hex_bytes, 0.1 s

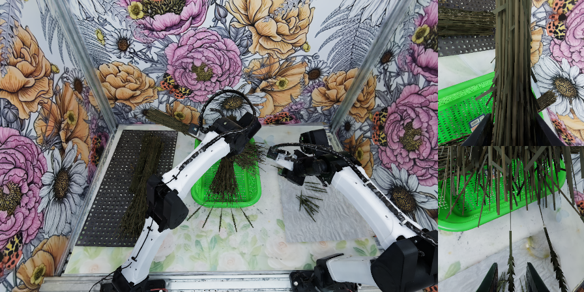R 239 662 468, -33 81 48, 40 -33 85, 31. L -16 615 562, -41 62 67, 38 -55 75, 46. Camera 865, 2 76 65, 100 -2 0

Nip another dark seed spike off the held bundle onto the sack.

7F67EF7FF8147F7804B68800800800800800800FA2
